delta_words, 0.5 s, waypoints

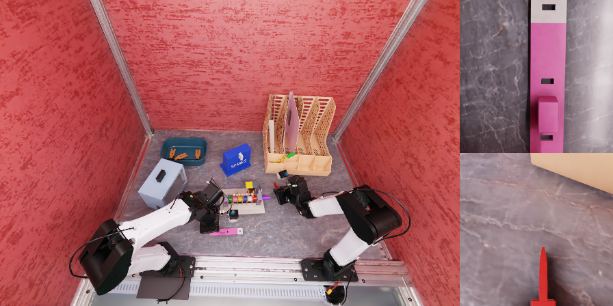R 257 856 470, -27 68 68, 93 1 36, 29. L -38 803 278, 33 94 3, 6 1 -100, 38. Camera 872, 2 77 63, 100 -2 0

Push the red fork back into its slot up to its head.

R down 1 near 1 tipaway 0 close 1 L left 3 down 4 near 7 tipnear 2 tipleft 1 open 1
